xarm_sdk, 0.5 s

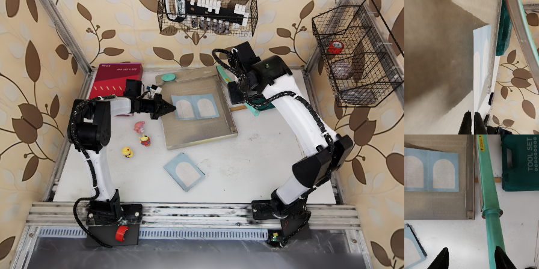R 318 -161 289, 45 5 -89, 17 -98 3, 44. L 426 94 88, 18 -88 -44, 10 -43 90, 1. Camera -185 -30 919, 50 0 -87, -3 -100 -2
right.set_servo_cartesian([318.3, -160.6, 288.7, 177.9, -26.7, 10.9])
right.set_gripper_position(405)
left.set_servo_cartesian([426.0, 94.3, 87.7, 116.4, 0.5, 11.6])
left.set_gripper_position(9)

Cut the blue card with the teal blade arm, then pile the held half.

right.set_servo_cartesian([315.8, -180.0, 277.1, 173.1, -24.0, 16.7])
right.set_gripper_position(408)
left.set_servo_cartesian([427.0, 86.6, 71.1, 120.1, -0.1, 10.8])
left.set_gripper_position(0)
